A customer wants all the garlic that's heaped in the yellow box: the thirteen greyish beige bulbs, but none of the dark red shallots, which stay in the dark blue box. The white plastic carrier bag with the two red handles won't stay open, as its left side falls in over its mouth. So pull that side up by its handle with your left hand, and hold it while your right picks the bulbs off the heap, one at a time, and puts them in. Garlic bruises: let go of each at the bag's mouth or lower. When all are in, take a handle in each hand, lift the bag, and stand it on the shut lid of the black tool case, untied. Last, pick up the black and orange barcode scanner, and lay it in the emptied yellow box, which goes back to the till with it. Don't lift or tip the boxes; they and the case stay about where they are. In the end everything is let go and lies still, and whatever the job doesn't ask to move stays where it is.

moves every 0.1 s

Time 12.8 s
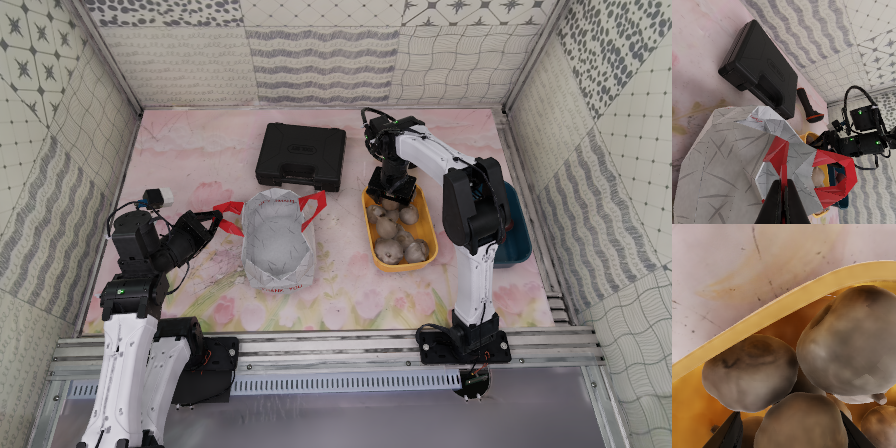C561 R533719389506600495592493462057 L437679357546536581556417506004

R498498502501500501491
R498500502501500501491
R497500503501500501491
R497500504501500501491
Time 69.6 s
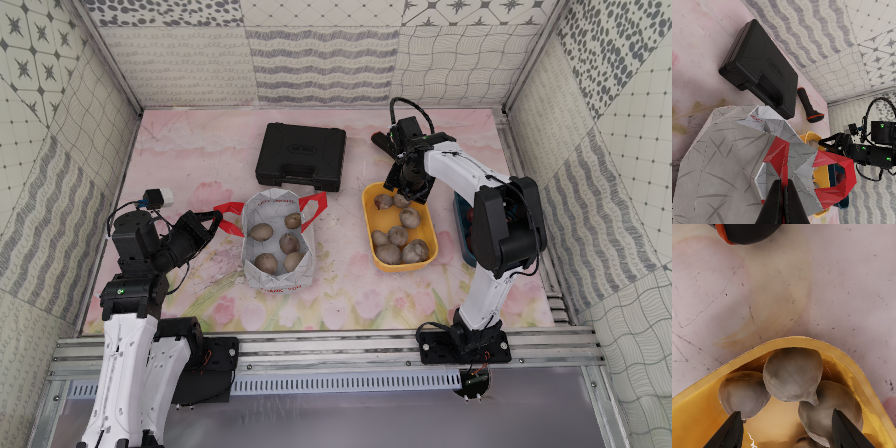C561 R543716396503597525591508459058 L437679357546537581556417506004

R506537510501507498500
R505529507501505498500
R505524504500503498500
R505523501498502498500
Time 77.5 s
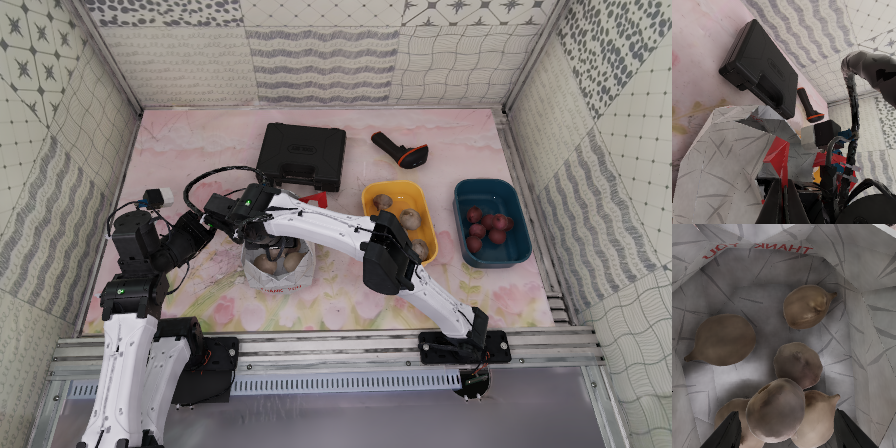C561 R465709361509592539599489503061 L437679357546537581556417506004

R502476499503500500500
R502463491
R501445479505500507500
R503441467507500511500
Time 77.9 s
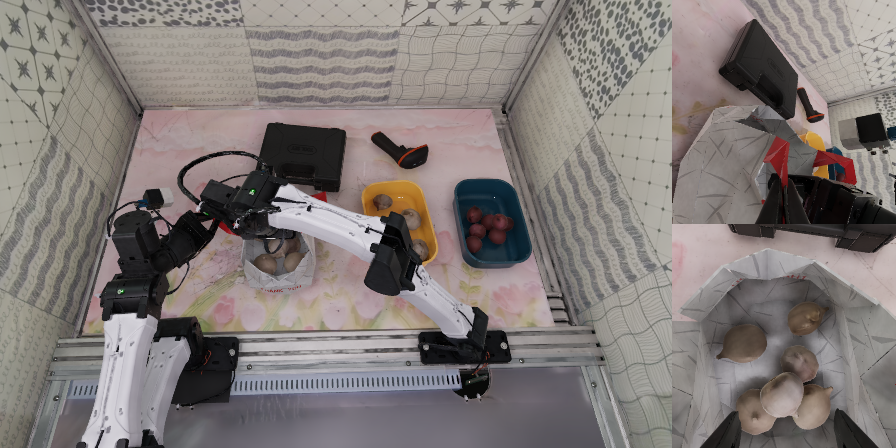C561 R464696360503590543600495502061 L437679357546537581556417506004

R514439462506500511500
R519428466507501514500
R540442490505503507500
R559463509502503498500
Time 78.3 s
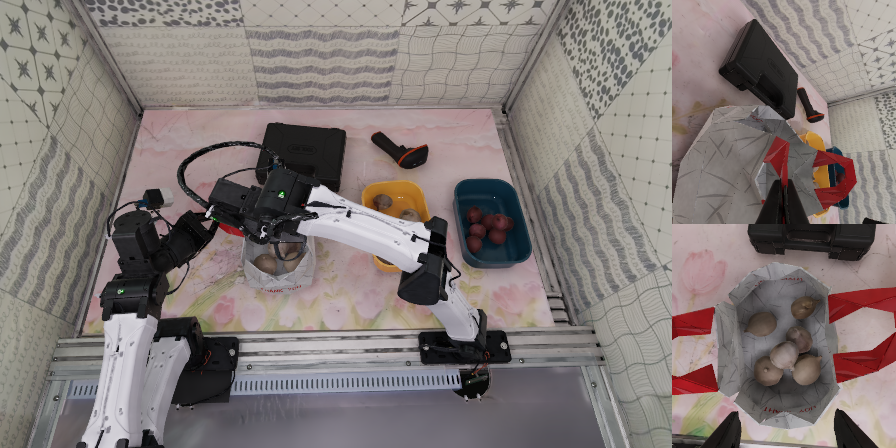C561 R471674351491587548600508504061 L437679357546537581556417506004

R572492523496500488500
R574506533492497484500
R569518534489492486500
R562525531486488490500
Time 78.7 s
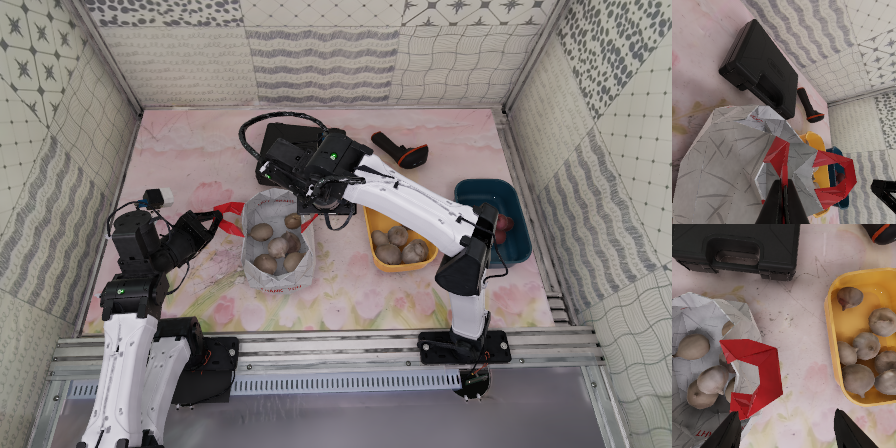C561 R498674364506590543600493501061 L437679357546537581556417506004

R552535530487485497500
R542540532490484503500
R531547535493483507500
R523550539494482509500
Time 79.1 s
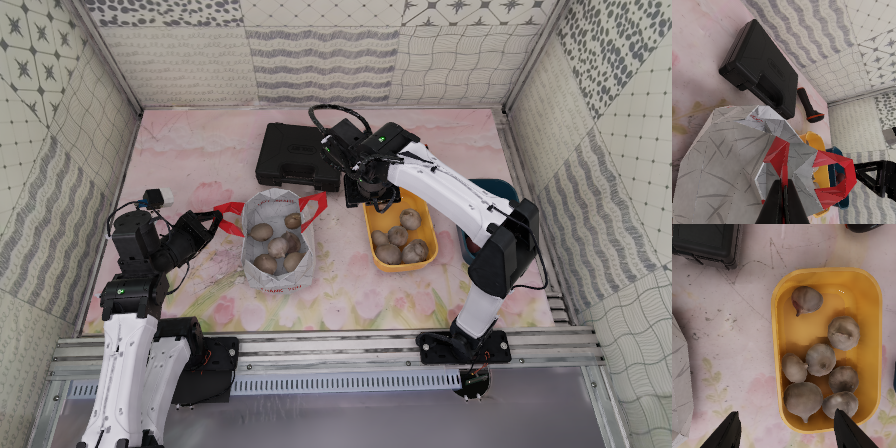C561 R520688374509595531599488509061 L437679357546537581556417506004

R519552543496482510500
R519552544497482511500
R513545538497482511500
R507538534497482510500
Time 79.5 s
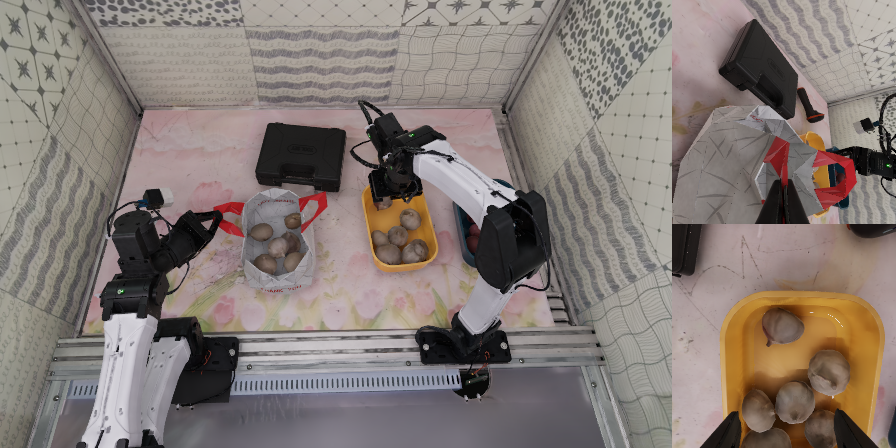C561 R532702387501597526598494518061 L437679357546537581556417506004

R498531526496482509500
R494528516494483508500
R491521507495487507500
R489514502496491506500
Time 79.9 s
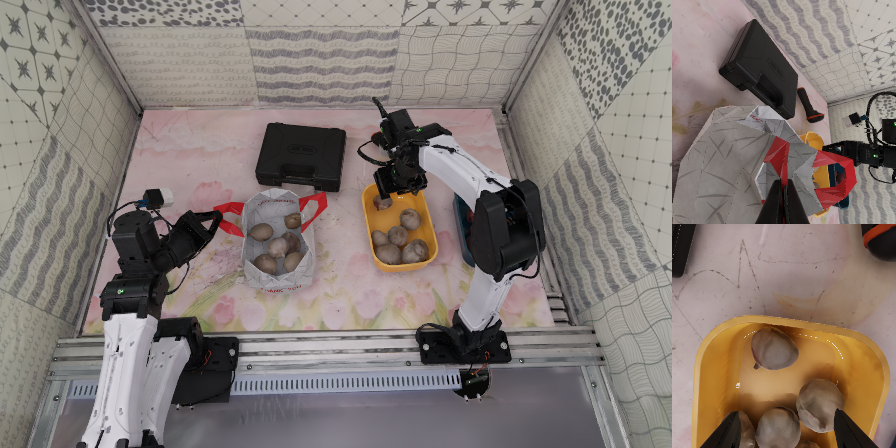C561 R534708392495597522595498530061 L437679357546537581556417506004

R488509501498494506500
R489509500498496505500
R490509501498497505500
R491509500497498504500
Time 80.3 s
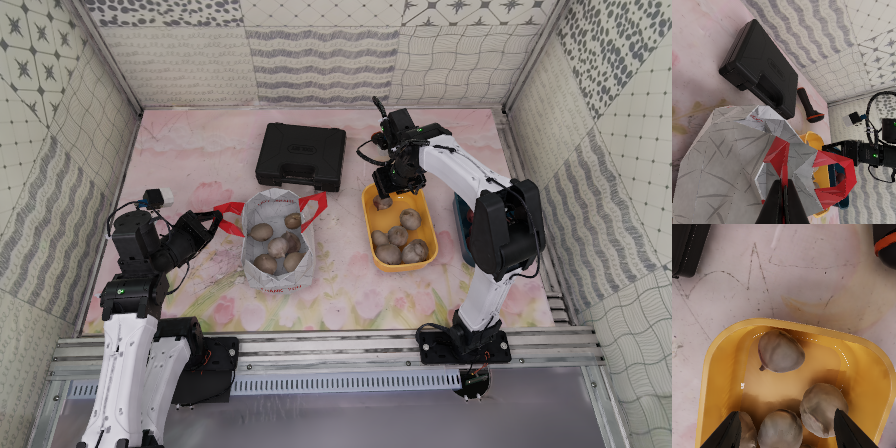C561 R533708392492597522594500534061 L437679357546537581556417506004

R493509499497499503500
R496508499
R498504499
R499501499
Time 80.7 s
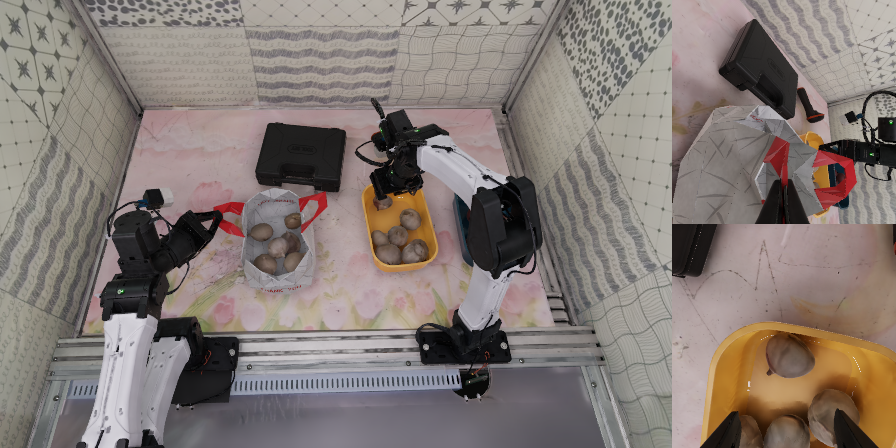C561 R531710392489597520594503534061 L437679357546537581556417506004

hold
hold
hold
R500520504
R498540508
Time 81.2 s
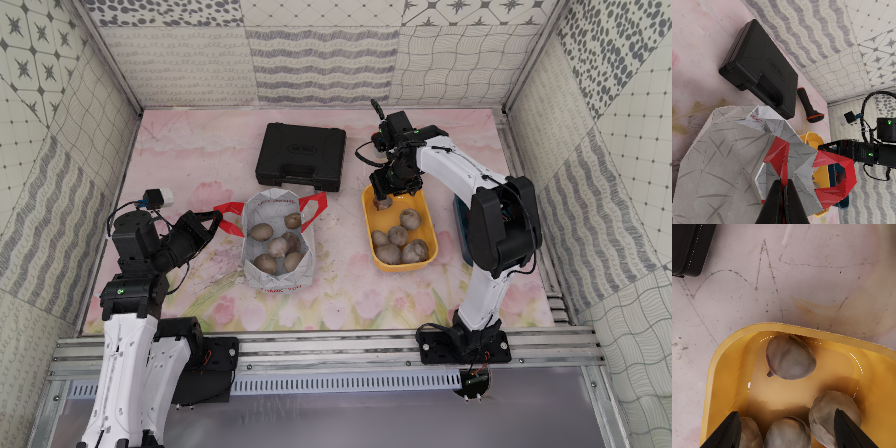C561 R531712392489598519594503534061 L437679357546537581556417506004

R498549511501500500500
R497545514
R496527516505500501500
R495514518507500502500
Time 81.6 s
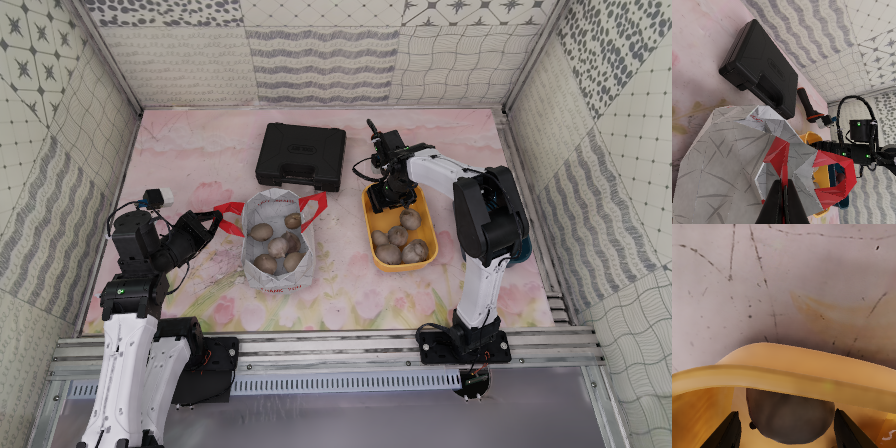C561 R531727393491598517594503534061 L437679357546537581556417506004

R496507515506500501500
R498506510504500501500
R499505507
R500504504
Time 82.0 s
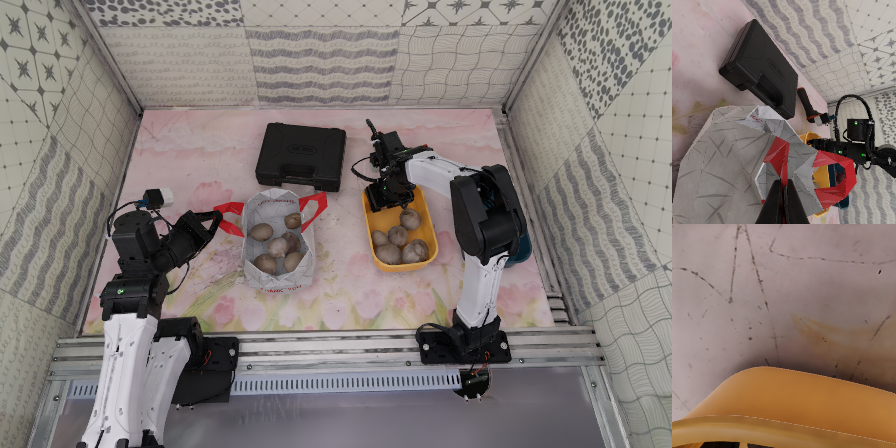C561 R530729395489597520594503534061 L437679357546537581556417506004

R501502503501500500495
R501501502501500499495
R501501502500500499491
R501501502500500499491
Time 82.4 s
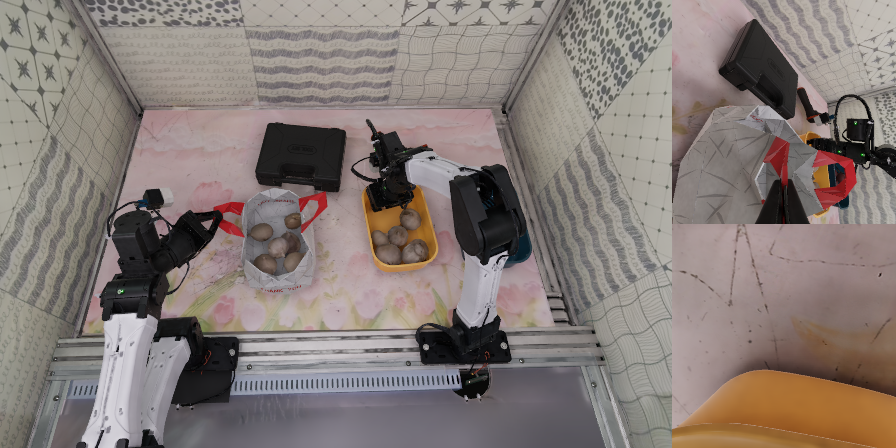C561 R530730396489597521594503534052 L437679357546537581556417506004

R501501502500500499491
R501499502501500499491
R501499502501500500495
R501499502501500500495
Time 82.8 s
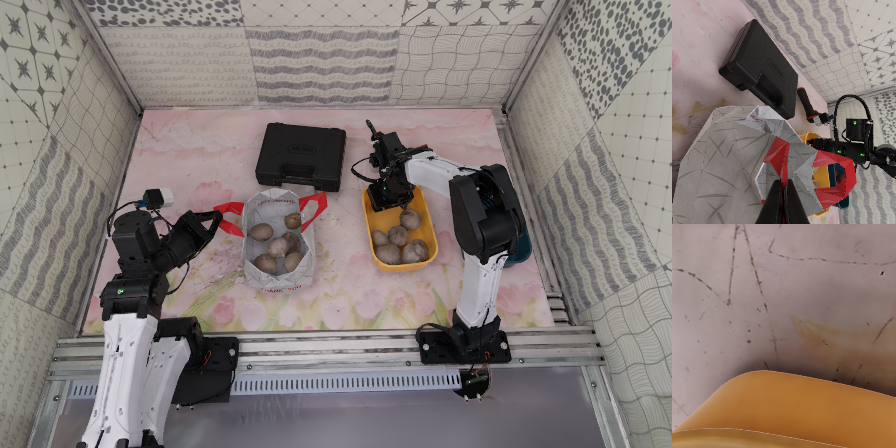C561 R530730396489597520594503534049 L437679357546537581556417506004

R501488499500500500495
R503478497500500500506
R505455491500502500500
R506432487500503500500
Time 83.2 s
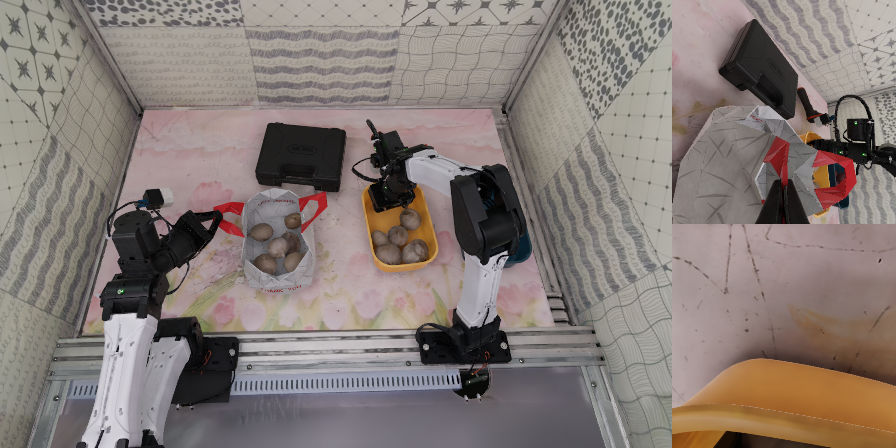C561 R531727394491598517594503534049 L437679357546537581556417506004

R505414478501505501500
R504408470501507501500
R503418455498508500500
R502429443495508498500
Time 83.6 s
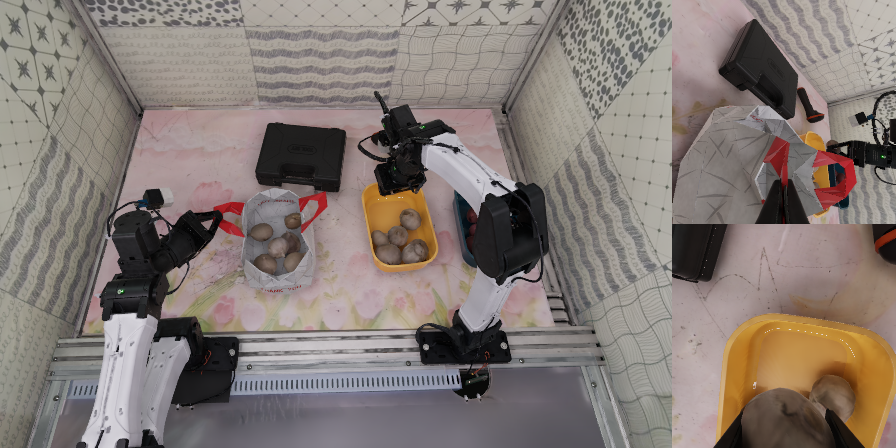C561 R531701389489597521596504529049 L437679357546537581556417506004

R500436437493508497500
R501436436494509497500
R503443445495510498500
R505451452496511498500
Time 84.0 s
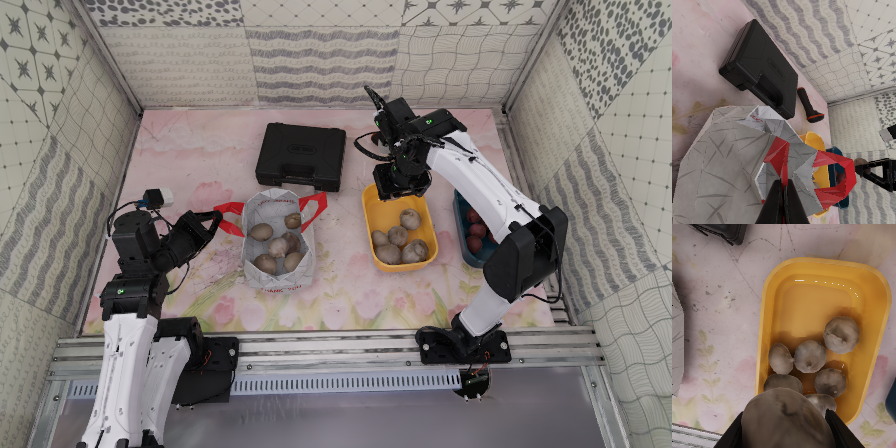C561 R529684374491598517597505524049 L437679357546537581556417506004

R508469466496509498500
R509483477497507498500
R509490486499505498500
R506490490501503499500
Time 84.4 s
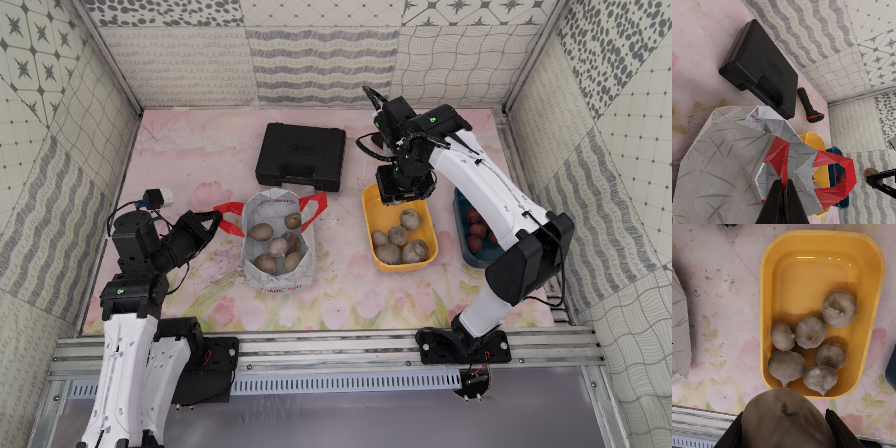C561 R530681369494599513598504519049 L437679357546537581556417506004

R505489493
R504489494
R503490495
R501491497
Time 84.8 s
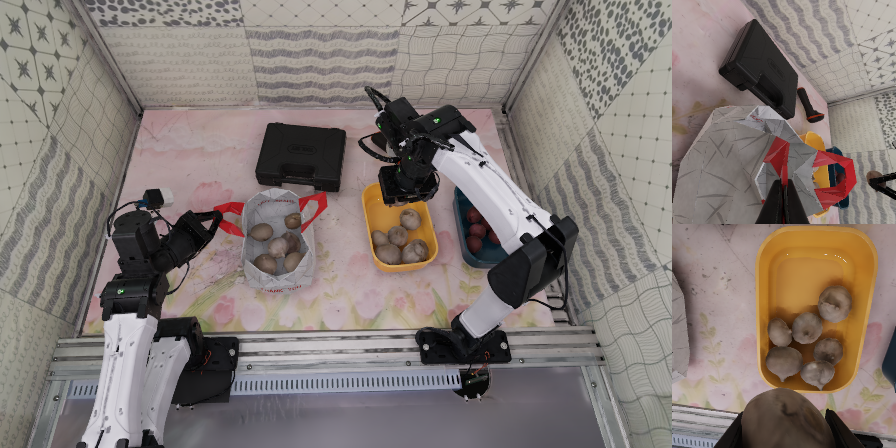C561 R531679367495599514598503518049 L437679357546537581556417506004

R500495499
hold
hold
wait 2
R485500497502501500500
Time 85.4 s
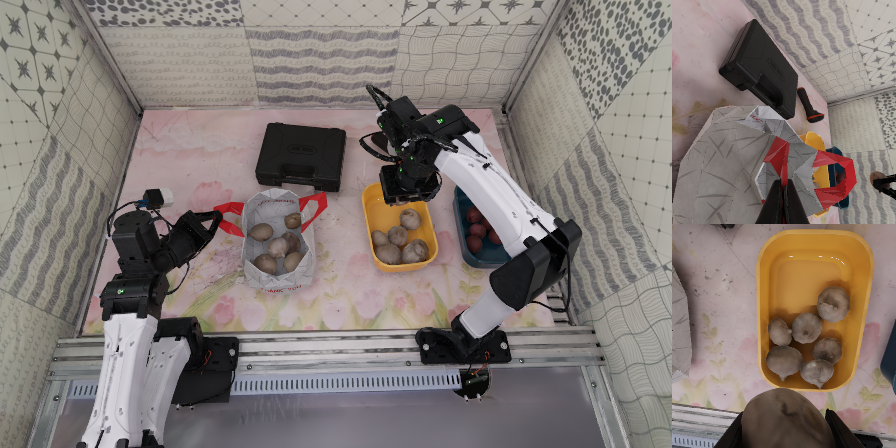C561 R531678367494599516598503517049 L437679357546537581556417506004

R471498492505503501500
R447496486507504502500
R433494484509507502500
R423493485510510503500
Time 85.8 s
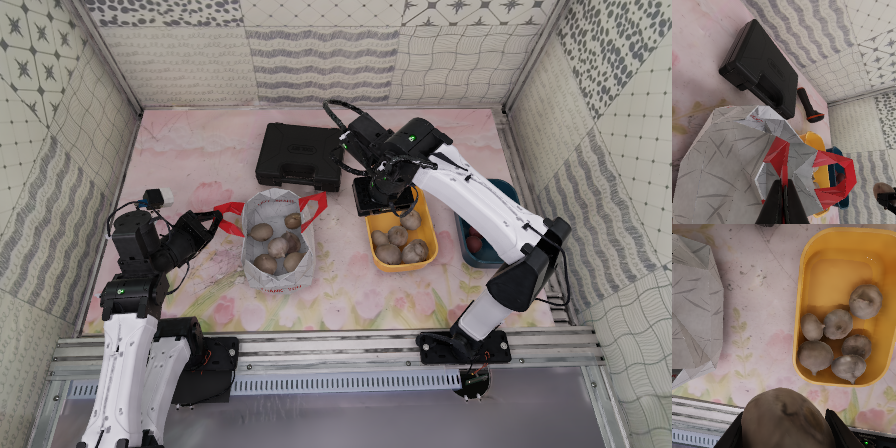C561 R517675360493598521598503521049 L437679357546537581556417506004

R421497487510512502500
R424500488509514501500
R426499488509515500500
R428503490510515503500
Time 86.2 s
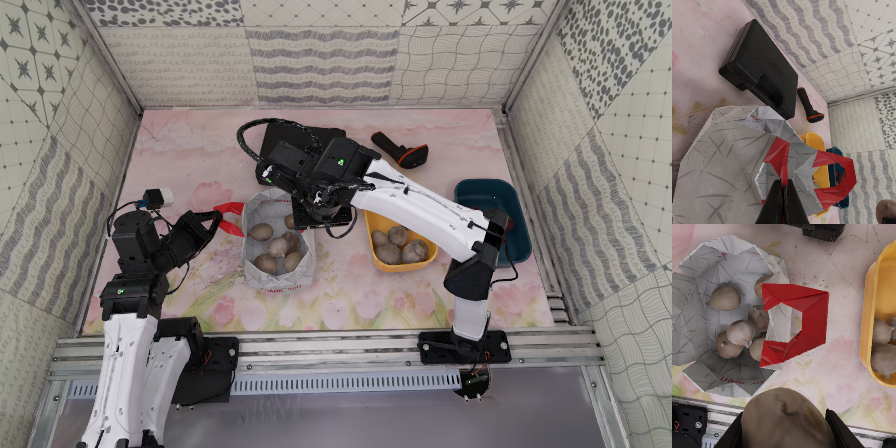C561 R485672351488594532598507516049 L437679357546537581556417506004

R430509491512514504500
R446532508507512499500
R456550525503509494500
R476568543501507492500
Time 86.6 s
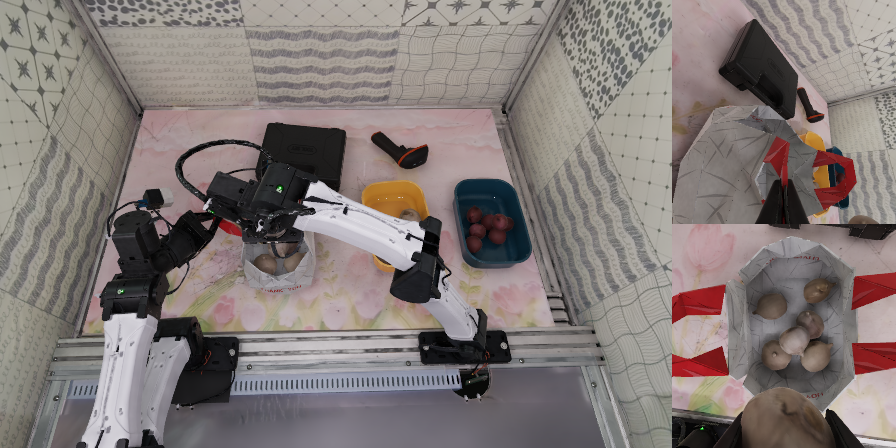C561 R464680350488592538599510509049 L437679357546537581556417506004

R490577554501505493500
R498566548502503495500
R493547542503500501500
R486527531504499505500
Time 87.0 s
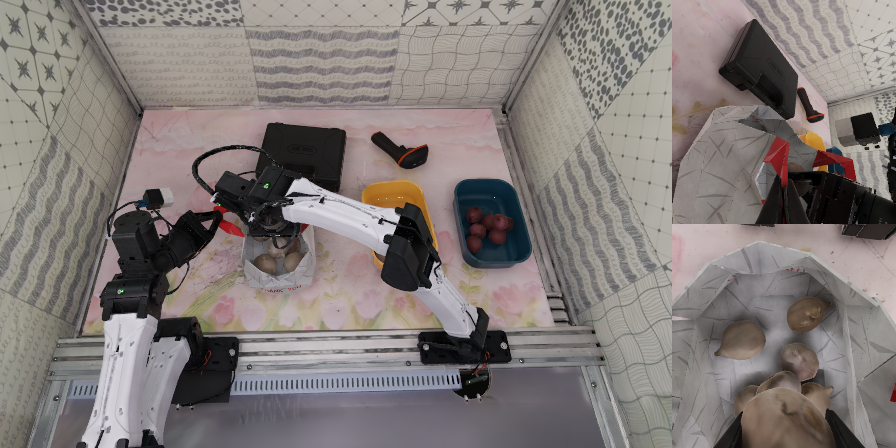C561 R466699363497593538600502503049 L437679357546537581556417506004

R488525522503498503500
R492521515
R496520512
R499519508500499497514
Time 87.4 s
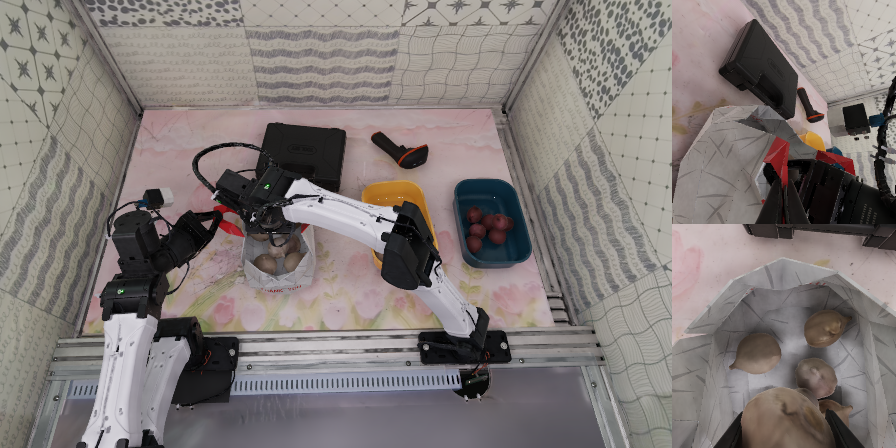C561 R462700366491591540600507505051 L437679357546537581556417506004

R502519507499499496513
R503520506499499496508
R503520506499500496500
R504520505499500496500
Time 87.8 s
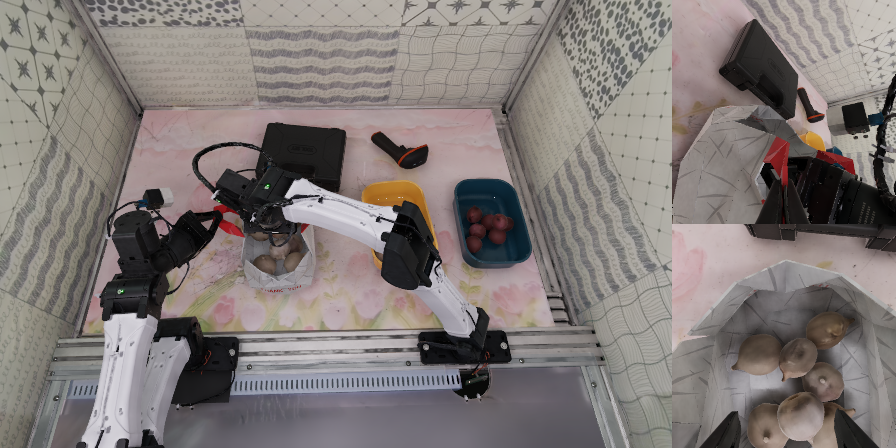C561 R462701366491591540600507506061 L437679357546537581556417506004

R504519505499500496500
R505505496499500496500
R504488486499500497500
R504459471
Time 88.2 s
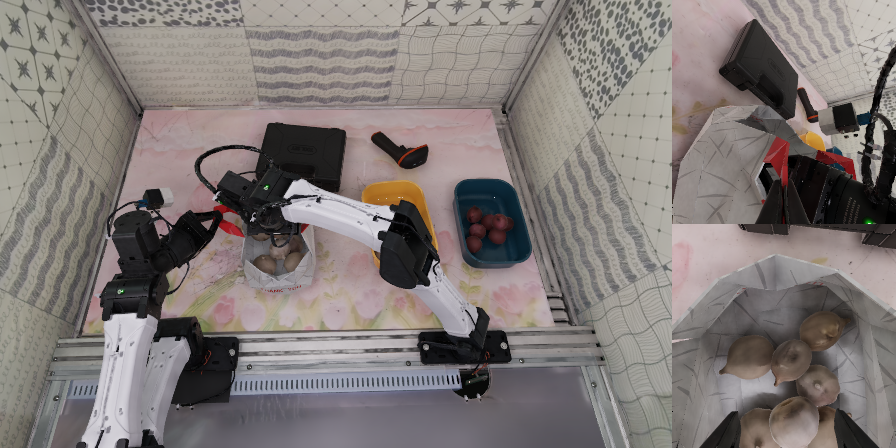C561 R463702366494592539600504505061 L437679357546537581556417506004

R504436458
R513425451503500504500
R528429450504501505500
R560449471500502496500
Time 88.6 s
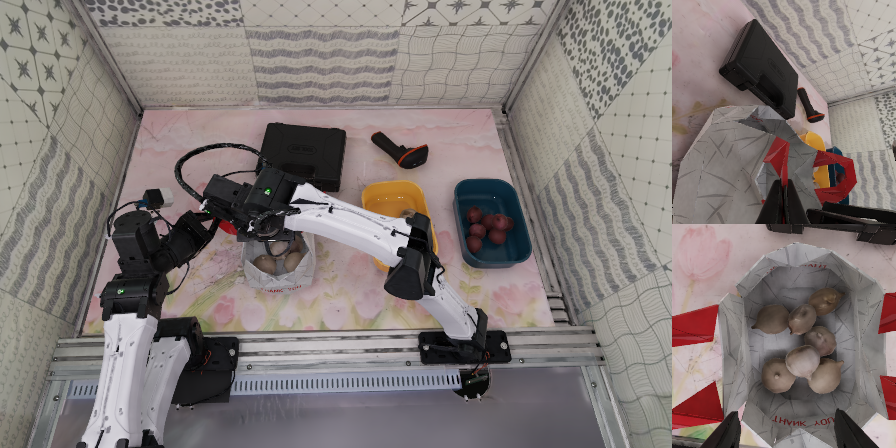C561 R462685353488591540599509509061 L437679357546537581556417506004

R577453494498504494500
R588468515497513495507
R593486525495521497507
R589504526494528499510
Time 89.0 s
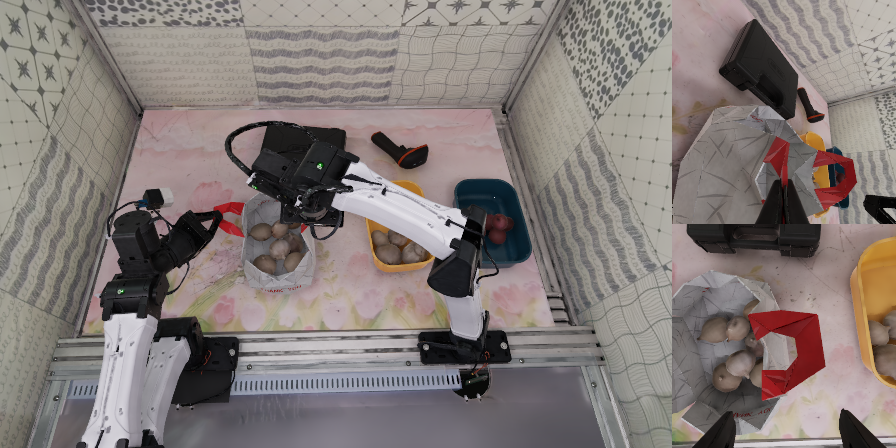C561 R491676358501592538600502493069 L437679357546537581556417506004

R579513524493532503506
R568523524494535506509
R561530525495536508507
R556536525496536508508
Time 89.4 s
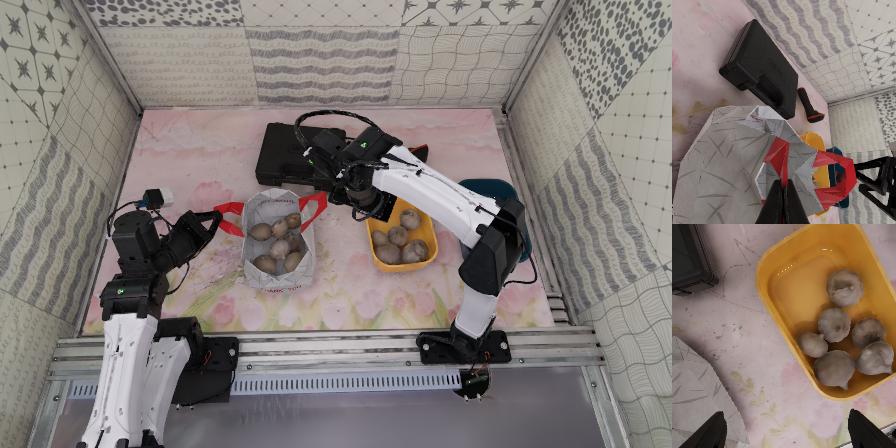C561 R517687369516595528590497457080 L437679357546537581556417506004

R552538526497536509505
R549539527498537509500
R549540528499537509500
R539533524499537508500
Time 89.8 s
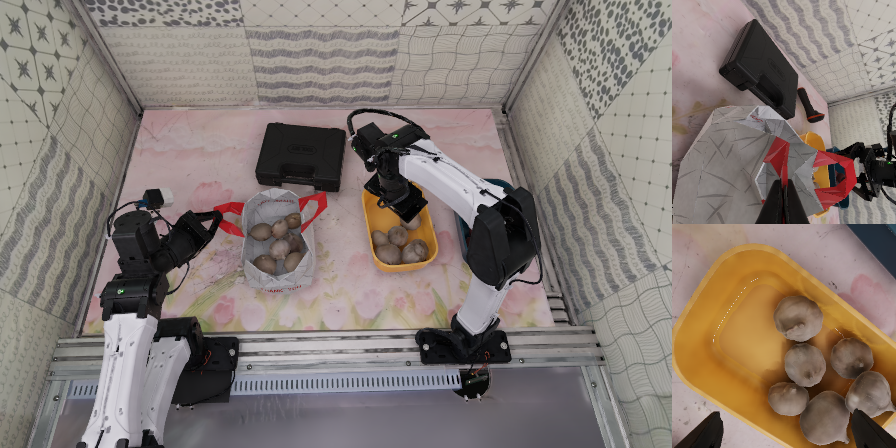C561 R538701378522596515566497425084 L437679357546537581556417506004

R530529520497537507500
R517522513496537506500
R509516507495537505500
R502503503497527505500
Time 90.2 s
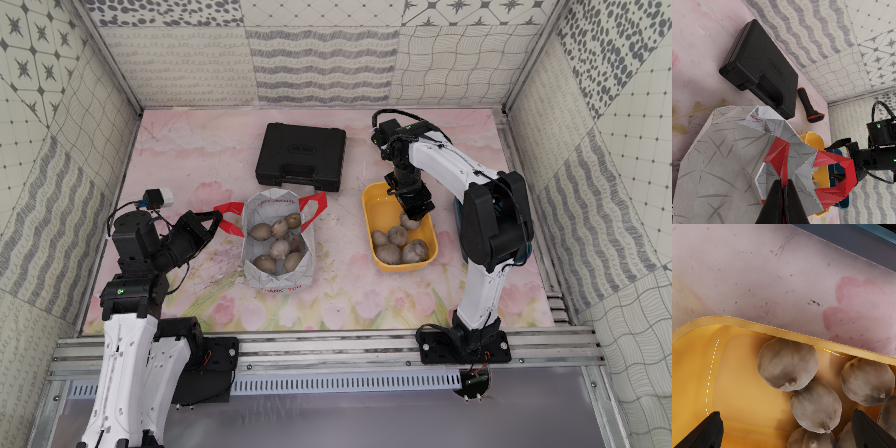C561 R546711384523597504536495407084 L437679357546537581556417506004

R498496499499517504500
R497493493498509503500
R498493492498505502500
R498493493498504501500
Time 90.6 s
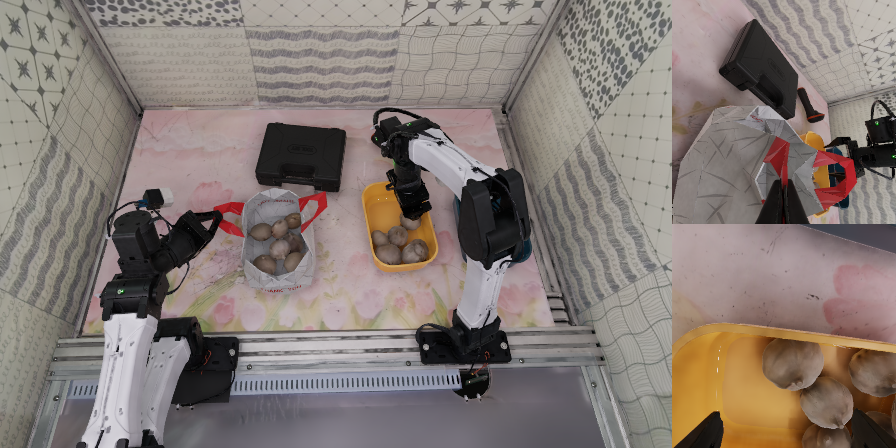C561 R545711384521598502527496404084 L437679357546537581556417506004

R499493494498503501500
R499494495
R499496496
R499498497
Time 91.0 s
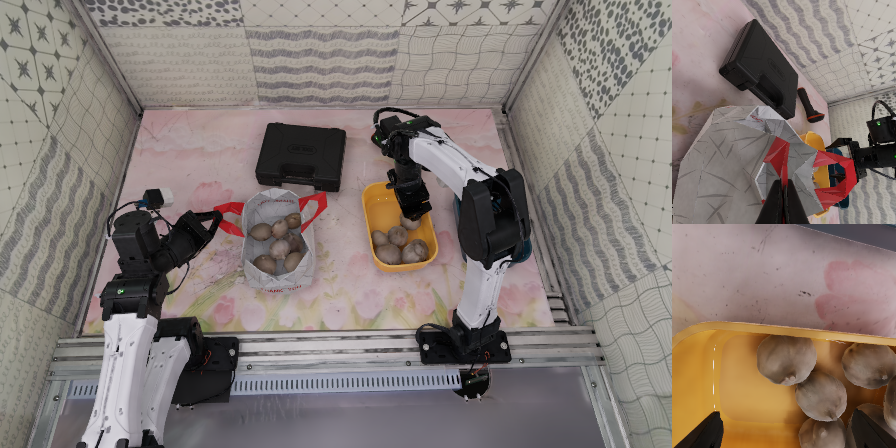C561 R545710383521598499525494403084 L437679357546537581556417506004

R500498499
R500498501
R500498501
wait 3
R504520501
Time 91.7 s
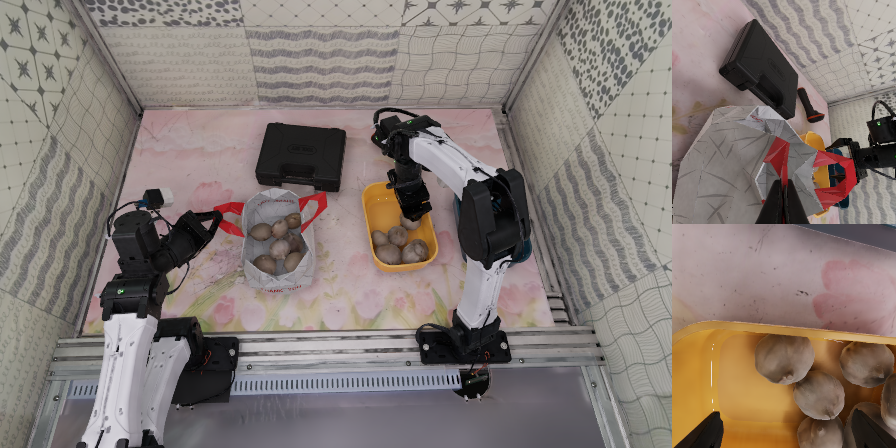C561 R545710383520598499525494403084 L437679357546537581556417506004

R508540501
R510550501
R510548504
R505537509503499501500
